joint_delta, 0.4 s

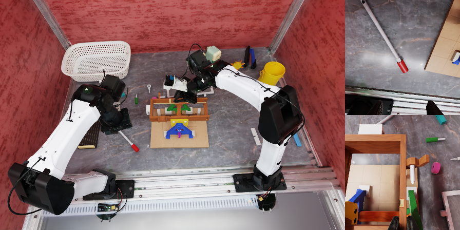R joints 33 107 89 -45 -33 -47, 326 13 149, 3 64 -76, 100 -5 0, 7. L joints -20 71 68 -80 3 -33, 193 223 166, 7 -9 -99, 22 -97 10, 49. Camera -133 34 831, 49 0 -87, -5 -100 -2

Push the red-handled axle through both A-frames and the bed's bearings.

R500500500500500500493 L326498382514340180499
